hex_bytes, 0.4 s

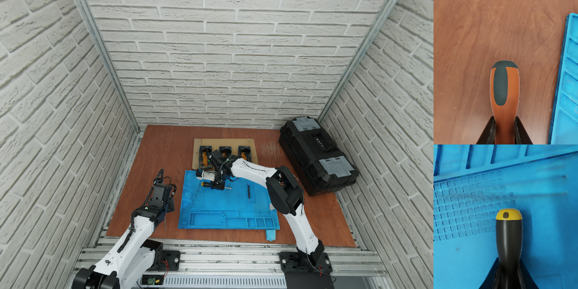R -2 871 451, -33 94 5, 17 0 99, 18. L -230 833 347, -15 82 56, 97 2 24, 21. Camera 894, 1 77 64, 100 -2 0

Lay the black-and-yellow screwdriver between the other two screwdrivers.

6AC86563D6BA7EFB59FFF800800800800800800FFF
